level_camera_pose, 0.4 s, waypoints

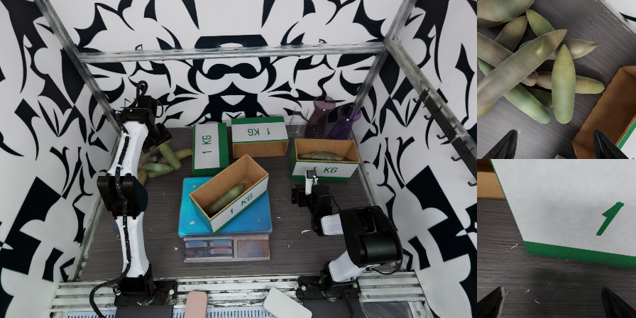R 263 907 489, -3 52 85, 100 -6 8, 91. L -331 779 617, -10 95 31, 81 -11 58, 70. Camera 959, -1 82 57, 100 1 0
R566727372497552585600494508091 L417695404490595531581489558070

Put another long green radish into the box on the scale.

L420695407495594534581484557071
